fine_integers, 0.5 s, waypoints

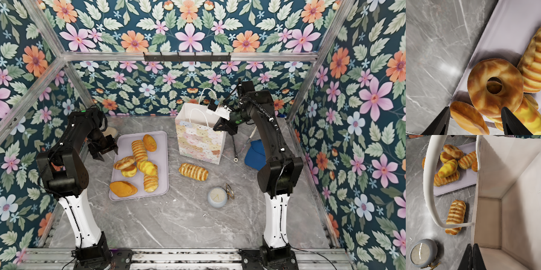R 432 -114 270, 12 69 -71, 98 -19 -2, 2. L 400 368 114, -2 -5 -100, 54 -84 3, 60. Camera -105 -61 893, 63 0 -78, 0 -100 0
43186,-11410,26997,-19533,-15964,-7742,175,40008,36795,11383,29733,8703,-561,6000

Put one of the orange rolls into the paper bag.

43288,-11507,26808,-19655,-15966,-7714,0,39376,36316,11726,29574,8518,-963,6016
